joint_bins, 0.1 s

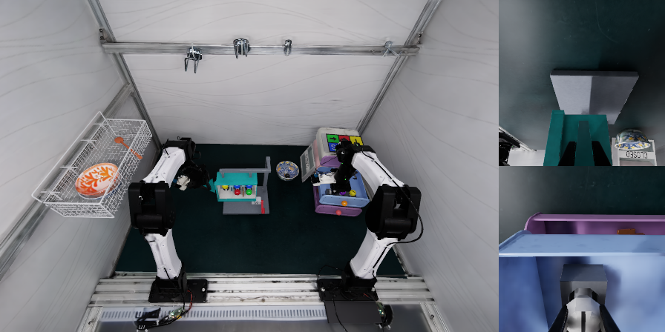R joints -2 107 92 -72 0 -86, 360 -319 127, 3 -1 -100, 99 -11 3, 24. L joints -2 111 97 -77 25 -92, 365 227 144, -2 -42 -91, 100 0 -2, 10. Camera -125 64 865, 64 -2 -76, -1 -100 1

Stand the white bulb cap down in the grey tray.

128 128 127 128 128 128 105 128 128 128 128 128 128 0
